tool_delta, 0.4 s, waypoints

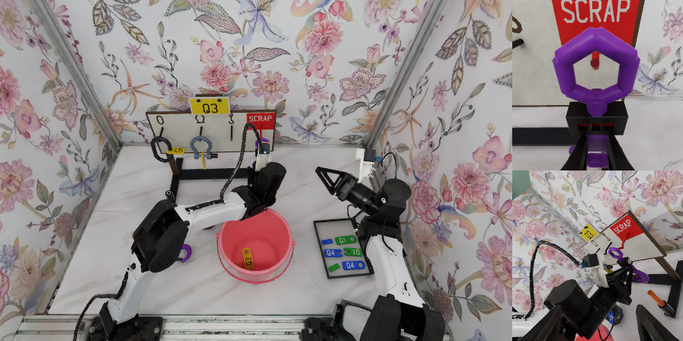R 188 554 458, -74 -5 67, 45 71 54, 69. L 25 668 603, -4 21 98, 100 0 4, 20. Camera 880, 1 77 64, 100 -1 0

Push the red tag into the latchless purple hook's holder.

R500500500500500500501 L499498533500499502480
